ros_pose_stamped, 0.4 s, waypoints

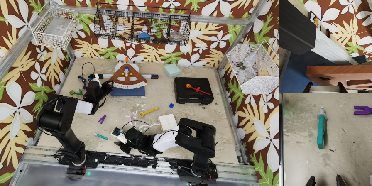R 105 120 25, 20 79 -58, 96 -28 -5, 30. L 427 208 111, 90 -30 -31, 5 -64 77, 35. Camera -158 2 876, 57 2 -82, 8 -100 3
right_pose: {position: {x: 0.1047, y: 0.1203, z: 0.0248}, orientation: {x: -0.719, y: -0.525, z: -0.350, w: 0.292}}
right_gripper: {position: 0.0295}
left_pose: {position: {x: 0.4271, y: 0.2082, z: 0.1114}, orientation: {x: 0.770, y: 0.248, z: 0.475, w: 0.346}}
left_gripper: {position: 0.0348}

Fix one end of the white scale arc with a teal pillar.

right_pose: {position: {x: 0.1014, y: 0.1413, z: 0.0394}, orientation: {x: -0.696, y: -0.520, z: -0.397, w: 0.295}}
right_gripper: {position: 0.0289}
left_pose: {position: {x: 0.4272, y: 0.2085, z: 0.1114}, orientation: {x: 0.770, y: 0.249, z: 0.475, w: 0.346}}
left_gripper: {position: 0.0000}
